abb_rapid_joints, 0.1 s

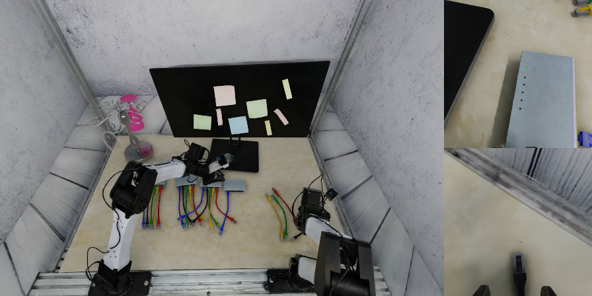R joints -14 69 16 5 28 28, 245 -448 52, 46 -60 -65, -80 -60 -1, 34. L joints -30 128 87 -12 39 38, 411 -50 55, 10 -77 -63, -99 -14 2, 14. Camera -146 -47 877, 67 -1 -74, -1 -100 -1
T_ROB_R: MoveAbsJ [-14.3,69.4,16.4,4.9,27.8,28.1], vmax, fine, tool0;
T_ROB_R: g_MoveTo 34.2;
T_ROB_L: MoveAbsJ [-30.2,128.2,87.3,-12.1,38.9,37.8], vmax, fine, tool0;
T_ROB_L: g_MoveTo 14.2;

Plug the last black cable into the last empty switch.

T_ROB_R: MoveAbsJ [-14.0,69.2,14.9,3.8,27.4,28.2], vmax, fine, tool0;
T_ROB_R: g_MoveTo 35.4;
